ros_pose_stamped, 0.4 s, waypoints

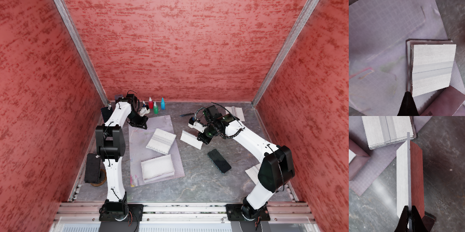R 333 -86 145, 19 37 -91, 83 -56 -5, 3. L 439 228 95, 4 -39 -92, -36 -87 35, 0. Camera -118 62 891, 63 -1 -77, 0 -100 1
right_pose: {position: {x: 0.3325, y: -0.0861, z: 0.1447}, orientation: {x: -0.865, y: -0.455, z: -0.174, w: 0.120}}
right_gripper: {position: 0.0026}
left_pose: {position: {x: 0.4385, y: 0.2284, z: 0.0952}, orientation: {x: 0.964, y: -0.174, z: 0.057, w: 0.192}}
left_gripper: {position: 0.0000}

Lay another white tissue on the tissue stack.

right_pose: {position: {x: 0.3560, y: -0.0217, z: 0.1658}, orientation: {x: -0.840, y: -0.481, z: -0.211, w: 0.135}}
right_gripper: {position: 0.0000}
left_pose: {position: {x: 0.4386, y: 0.2284, z: 0.0953}, orientation: {x: 0.964, y: -0.174, z: 0.057, w: 0.193}}
